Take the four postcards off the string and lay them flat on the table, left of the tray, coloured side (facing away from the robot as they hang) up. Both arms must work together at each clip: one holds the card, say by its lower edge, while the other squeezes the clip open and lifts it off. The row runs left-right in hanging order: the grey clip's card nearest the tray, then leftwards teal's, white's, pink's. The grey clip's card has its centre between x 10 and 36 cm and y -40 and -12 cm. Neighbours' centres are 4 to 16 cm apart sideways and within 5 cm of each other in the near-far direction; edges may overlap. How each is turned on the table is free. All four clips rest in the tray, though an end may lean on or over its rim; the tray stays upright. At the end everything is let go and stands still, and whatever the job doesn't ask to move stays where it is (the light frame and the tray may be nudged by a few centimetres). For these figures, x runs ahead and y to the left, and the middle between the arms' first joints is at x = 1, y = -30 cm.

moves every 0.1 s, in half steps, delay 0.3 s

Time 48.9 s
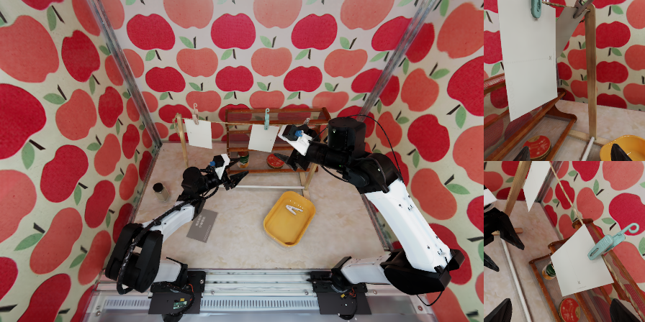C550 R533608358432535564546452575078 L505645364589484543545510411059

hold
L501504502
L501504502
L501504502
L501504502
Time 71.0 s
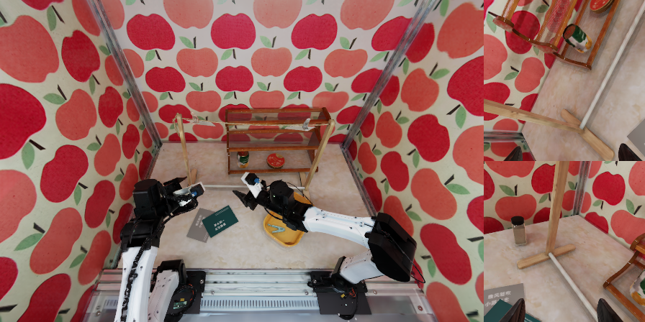C550 R497661356419514557556490582057 L457649346541543580544567441071

R448414535526510533500 L523418517503528468505
R436414539527510535500 L518402524503528465500
R446424534523510530505 L518394524504528462500
R458430527521510527505 L518402524500530460500
R469434522520510525500 L517406522497528460500
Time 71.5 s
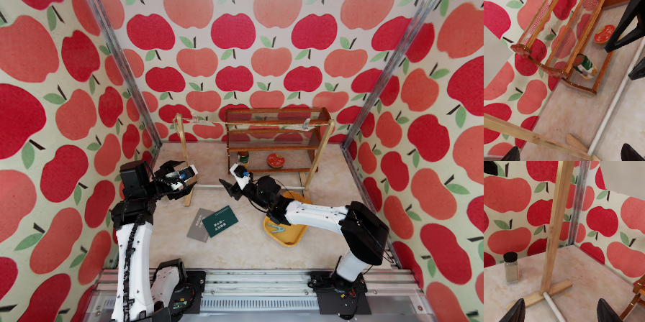C550 R484652363420495560560489580057 L457635354556534575547561437075

R483446513517508519500 L516406518498528461500
R492460506513506513500 L517412512500526464500
R500470503509506508500 L513424510498524468500
R500472503508506507500 L512436509498520471500
R500474503506506505500 L509446505500516477500
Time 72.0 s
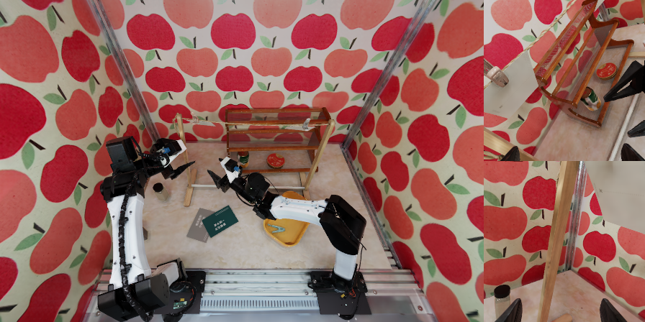C550 R477646367422483560562489578062 L458620362571522567551551430075

R500476503506506505500 L508452504501514482505
R498480501505504506500 L505456504502512486505
R500490500 L504456505503512488500
L501462504503510488500
L501466504503510488500
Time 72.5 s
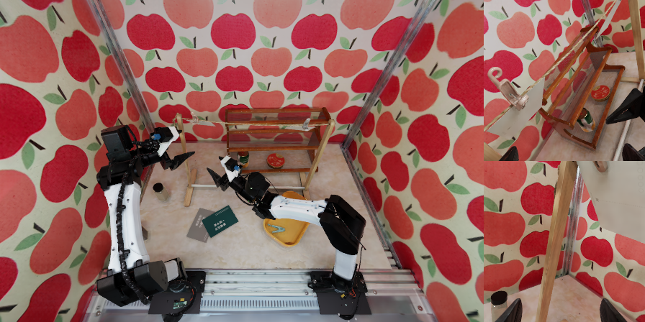C550 R477643367424479561564489576062 L459613364577515562551543425079

L501466504504510489500
L501464504503510490500
R498504501 L501470502504508492500
L502476499504508495500
L502482496504506495500
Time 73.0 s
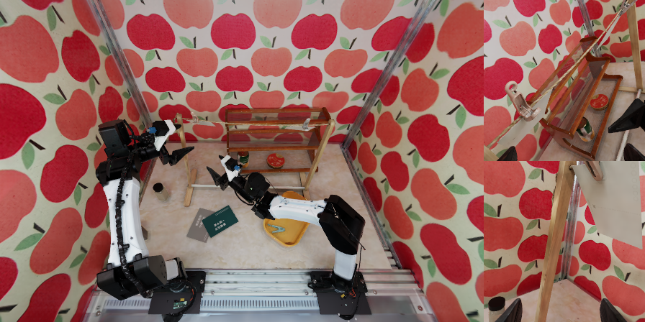C550 R478642367424478562565489576062 L459609366580511559551540424079

L500484497503506498500
L500484497503506498500
L500486497503506498500
L500490497
L502494499
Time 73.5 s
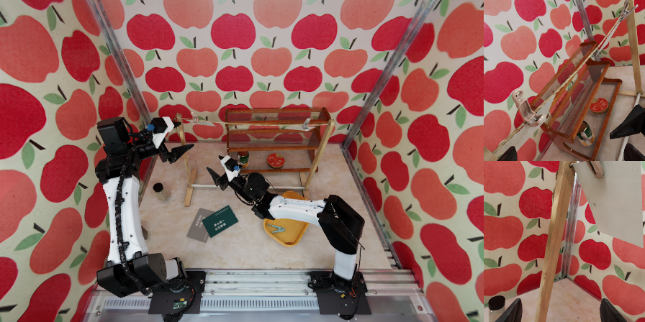C550 R477643367424478562565489576062 L459607366581510558551540423079

L500496500
hold
hold
hold
hold
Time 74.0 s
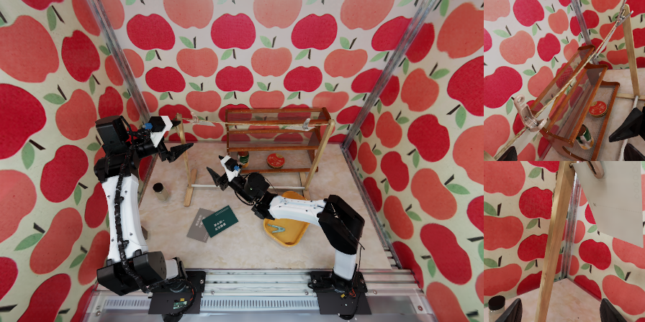C550 R477643367424478562565489576062 L459606366582508557549539422079

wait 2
R502496519507498500523
R502490539516494498523
R504486560526488498512
R511482580532486498500
R509482564530486500500
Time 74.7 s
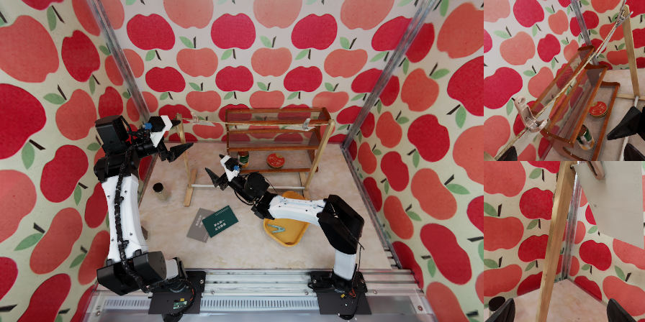C550 R476642368423477560563488576085 L459606366582508557549540423079

R503478556534482499500
R499476551537478499500
R497476545534478499500
R501482554535480496500
R508484562535480496500
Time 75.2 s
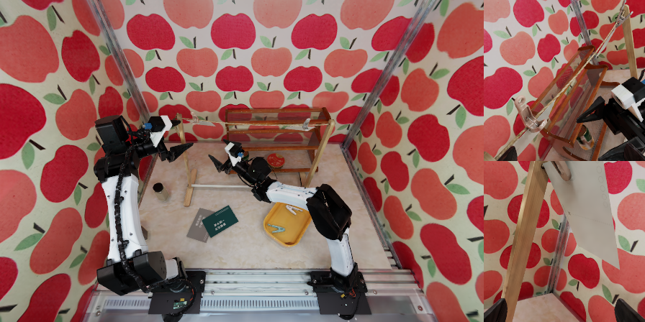C550 R478639386420467550559475577085 L459606366582508557549540423079

R504486555533482497500
R491496550529482495500
R475504547527480492500
R449510529517482489500
R430526514503484485500
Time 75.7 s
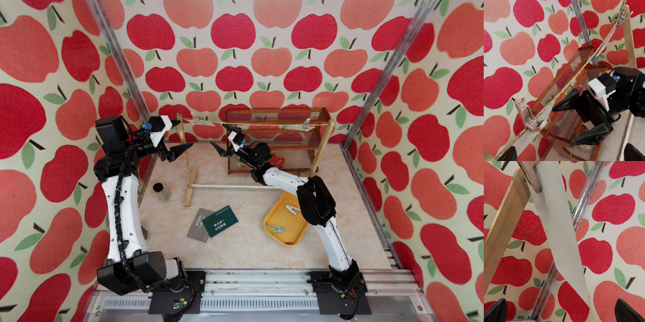C550 R480634400417457534552459575085 L459606366582508557549540423079

R435542497486480478487
R442548487475474474487
R460556480467468470479
R475554481462464471485
R484550479462462471480
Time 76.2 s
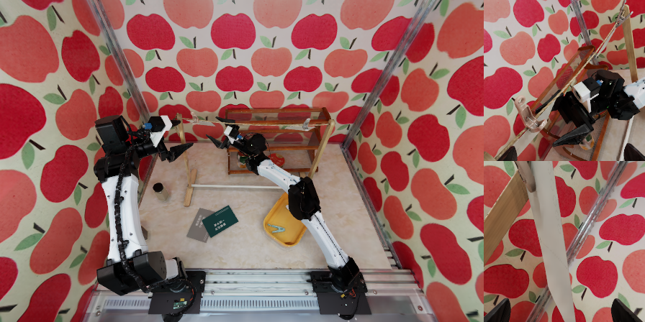C550 R471631403412457520542450576073 L459606366582508557549540423079

R492536476465462474487
R496520478469468479487
R502512483474474482494
R505512494480484487472
R504512499485490491475
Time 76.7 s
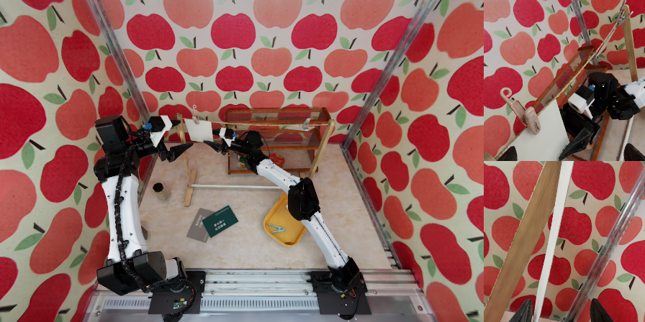C550 R467639398404473506517460590044 L459606366582508557549540423079

R504510502490496493487
R505506504492498496500
R505506506492500496500
R505504506492500496500
R505504506493500498484
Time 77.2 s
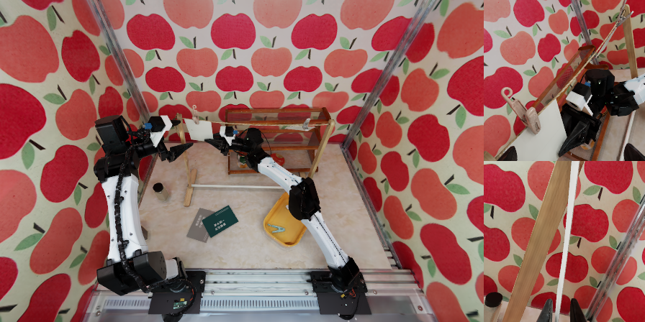C550 R467640396403477501510465593015 L459606366582508557549540423079

R505502504496500498484
hold
R499500496
R499500496
hold
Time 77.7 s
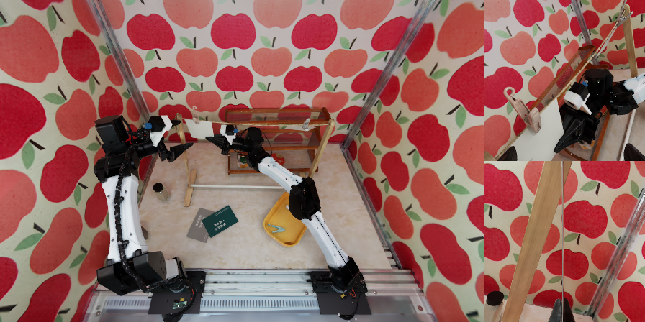C550 R467640398403477503510468594002 L459606366582508557549540423079

R500514497
R500526497
R516526505509500498499
R531526511516500498499
R547524519525498496499
R557522522529498495499
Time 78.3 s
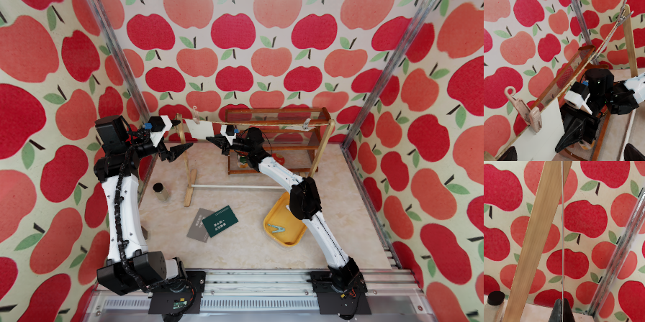C550 R468640397403477503511468594002 L459606366582508557549540423079

R545522519524498495499
R538520516521498494499
R531520514516498495499
R530520512516498495499
R530520512516498495499
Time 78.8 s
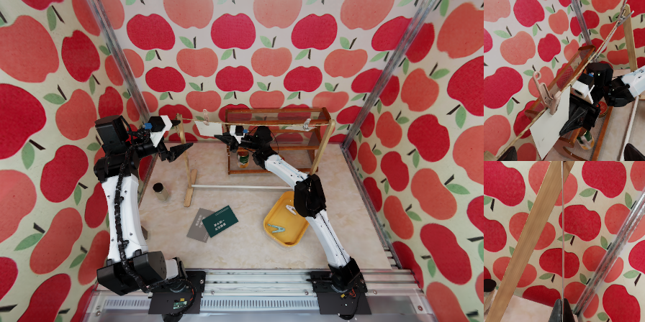C550 R477639400403477500510455589002 L459606366582508557549540423079

R520522510511498494499
R517522509509500495499
R515522509509500495499
R517520509509498495499
R521520511511498494499
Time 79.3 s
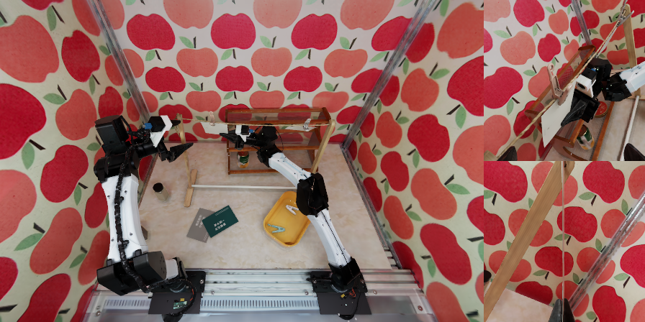C550 R482638402403477498510449585002 L459606366582508557549540423079

R521520511511498494499
R517520509509498495499
R512522509506498495499
R508522507505498496499
R505522506
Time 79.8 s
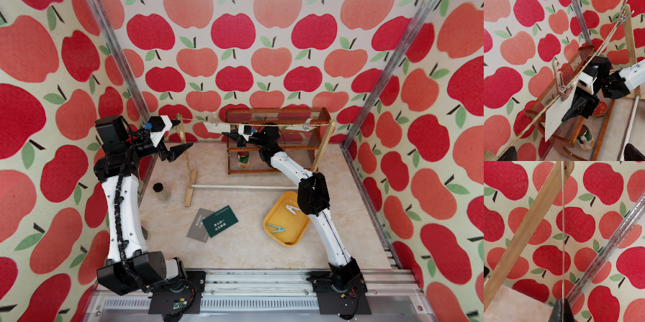C550 R484638403403478497510445583002 L459606366582508557549540423079

R505522506
R505522506
R505522506
R501522504
R497522502
R495524504
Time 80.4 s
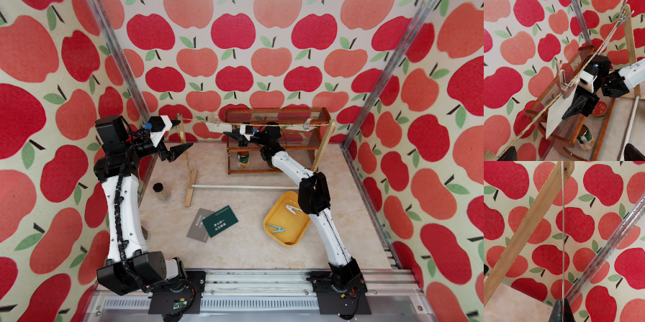C550 R486637403402478496510443582002 L459606366582508557549540423079

R494524502
R494524502 L515498509504506502500
R494524502 L528496516506512505500
R494522502 L549492531513520507500
R494522502 L565490538519528511500
R494522502 L576488543524532515500
R494522502 L575486545525532516500
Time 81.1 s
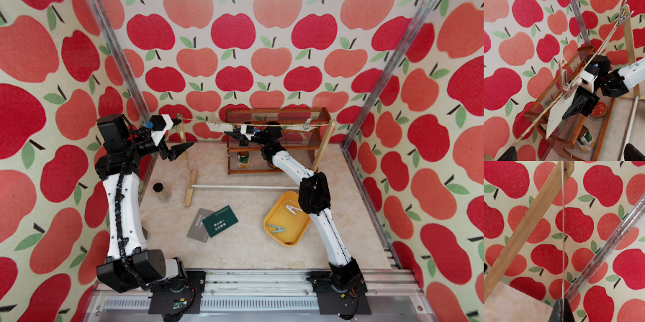C550 R486637403402478496510443581002 L462606368584508553546541421079

R494522502 L555492529520524513500
R494522502 L549500521516522511500
R494522502 L545502516512520509500
R494522502 L548498516512522509500
R494522502 L541504511508520507500
